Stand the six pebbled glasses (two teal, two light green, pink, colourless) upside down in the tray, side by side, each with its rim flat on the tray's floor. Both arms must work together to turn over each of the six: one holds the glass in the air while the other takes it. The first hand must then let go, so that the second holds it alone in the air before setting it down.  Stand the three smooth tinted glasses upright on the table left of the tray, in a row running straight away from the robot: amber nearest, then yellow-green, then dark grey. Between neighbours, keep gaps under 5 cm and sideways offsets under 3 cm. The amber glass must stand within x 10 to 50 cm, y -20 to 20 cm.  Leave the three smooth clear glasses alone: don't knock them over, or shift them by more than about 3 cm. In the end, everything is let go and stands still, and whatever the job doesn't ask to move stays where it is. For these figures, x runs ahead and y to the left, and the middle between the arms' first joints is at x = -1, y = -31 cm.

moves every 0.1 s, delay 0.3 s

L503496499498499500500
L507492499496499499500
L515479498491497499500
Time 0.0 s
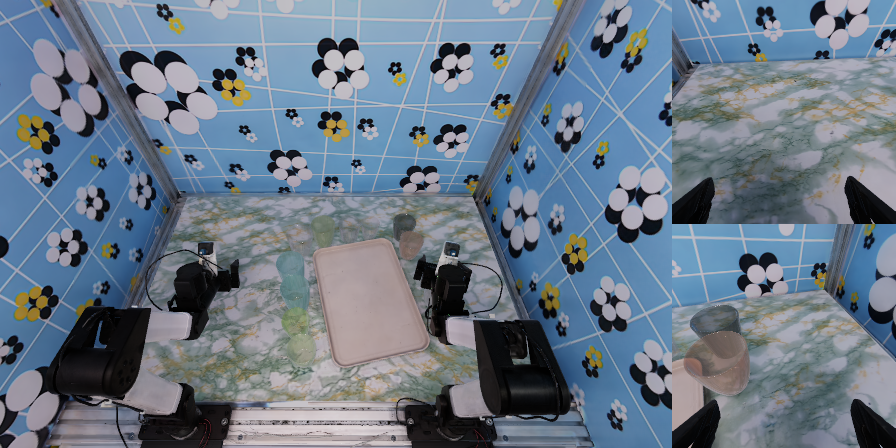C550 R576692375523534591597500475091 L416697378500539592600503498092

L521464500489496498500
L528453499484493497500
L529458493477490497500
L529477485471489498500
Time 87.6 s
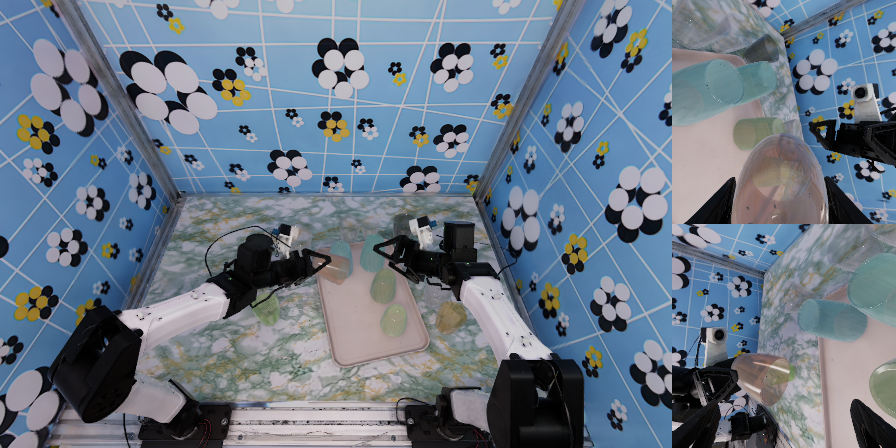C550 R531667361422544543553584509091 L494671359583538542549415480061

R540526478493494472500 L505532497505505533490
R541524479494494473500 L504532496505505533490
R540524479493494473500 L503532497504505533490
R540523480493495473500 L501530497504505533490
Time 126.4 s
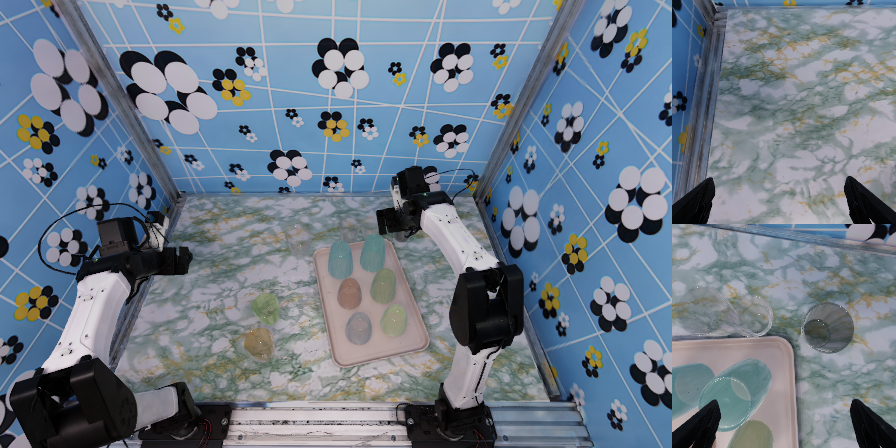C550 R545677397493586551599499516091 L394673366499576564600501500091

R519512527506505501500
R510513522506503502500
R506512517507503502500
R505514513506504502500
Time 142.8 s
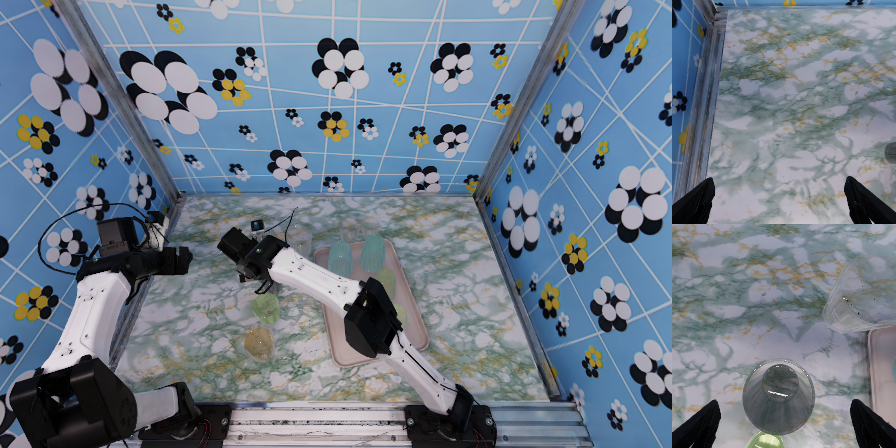C550 R453688370489583554598498522091 L394673366499576564600501500092

R500491500
R500495501
R500498501
hold
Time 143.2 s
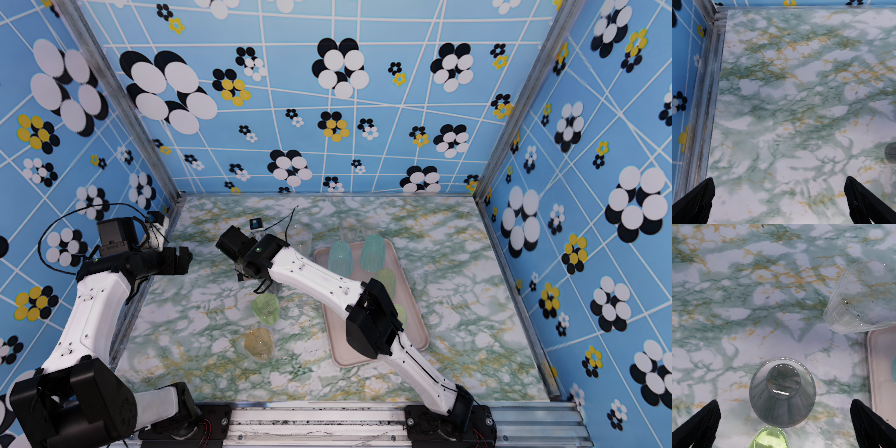C550 R453685369487582555597500522091 L394673366499576564600501500092

hold
hold
hold
hold
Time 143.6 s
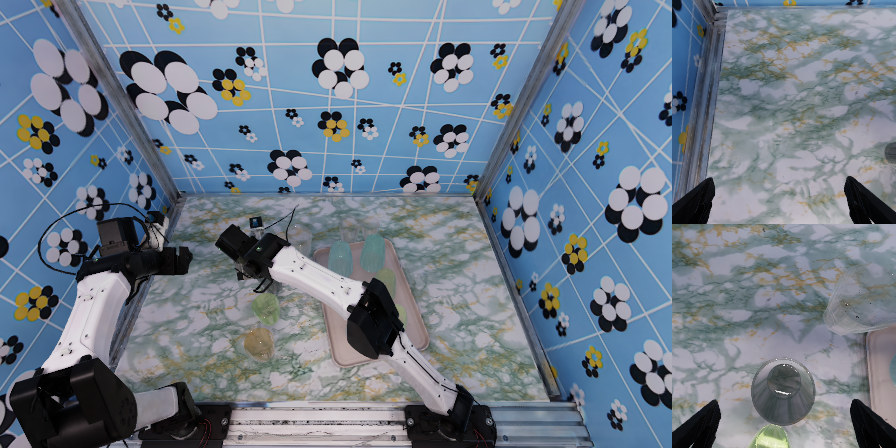C550 R453684369487582556597501522091 L394673366499576564600501500092

hold
hold
hold
hold
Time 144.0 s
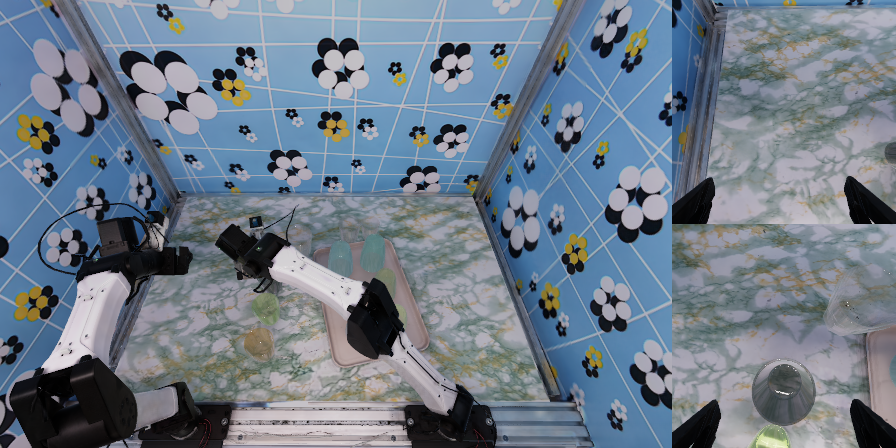C550 R453684369486582556597501522091 L394673366499576564600501500092

hold
hold
hold
hold
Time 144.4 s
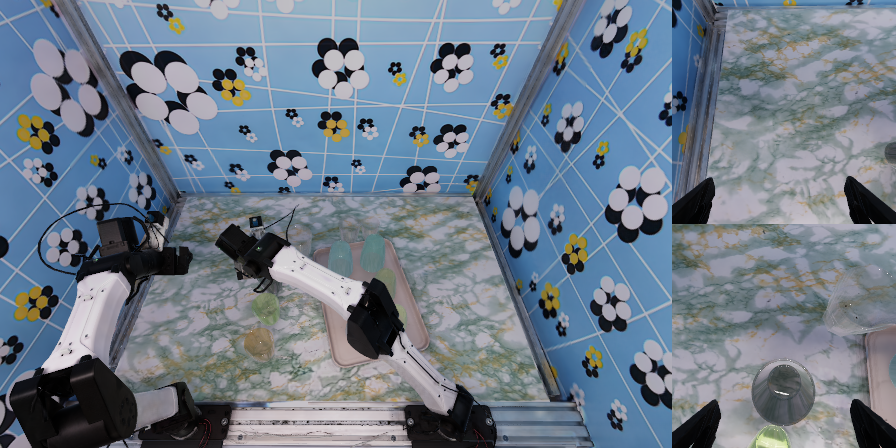C550 R453684369487582556598501522091 L394673366499576564600501500092

done
